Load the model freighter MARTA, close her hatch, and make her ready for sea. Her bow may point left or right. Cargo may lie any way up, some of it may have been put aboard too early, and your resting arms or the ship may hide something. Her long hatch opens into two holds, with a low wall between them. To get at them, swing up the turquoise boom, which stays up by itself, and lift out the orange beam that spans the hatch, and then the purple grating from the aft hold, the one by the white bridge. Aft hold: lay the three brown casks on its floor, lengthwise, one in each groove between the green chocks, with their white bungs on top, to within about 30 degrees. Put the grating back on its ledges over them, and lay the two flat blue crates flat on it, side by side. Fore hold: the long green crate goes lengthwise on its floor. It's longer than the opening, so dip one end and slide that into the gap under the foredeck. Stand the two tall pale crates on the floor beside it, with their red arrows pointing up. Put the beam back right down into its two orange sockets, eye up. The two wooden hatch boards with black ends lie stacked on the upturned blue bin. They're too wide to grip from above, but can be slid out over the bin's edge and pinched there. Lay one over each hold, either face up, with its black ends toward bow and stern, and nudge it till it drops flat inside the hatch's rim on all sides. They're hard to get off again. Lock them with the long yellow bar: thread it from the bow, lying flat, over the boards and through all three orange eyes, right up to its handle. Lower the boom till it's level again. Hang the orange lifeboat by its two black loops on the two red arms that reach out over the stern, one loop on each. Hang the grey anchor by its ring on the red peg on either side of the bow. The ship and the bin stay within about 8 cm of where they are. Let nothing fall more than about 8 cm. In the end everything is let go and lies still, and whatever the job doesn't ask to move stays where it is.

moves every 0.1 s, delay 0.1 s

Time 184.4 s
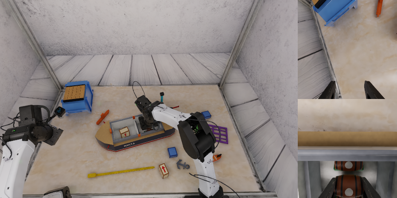C549 R495706378490595530596501529041 L390669346486583553588536468044

R500509499
R500508499
R500506500
R500504500
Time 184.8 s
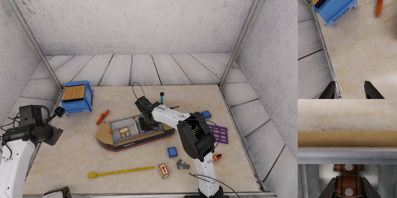C549 R495708378490595530596501529041 L390669346486583553588536468044

R500503500
R500503499
R500504499
R500503499
R500503499
hold
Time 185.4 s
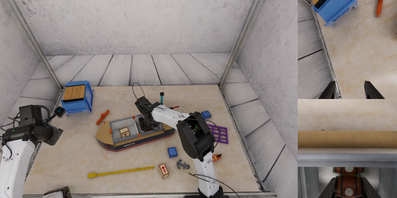C549 R495709378491595529596501529041 L390669346486583553588536468044

hold
hold
hold
R500500500500500500516
R500500500500500500516
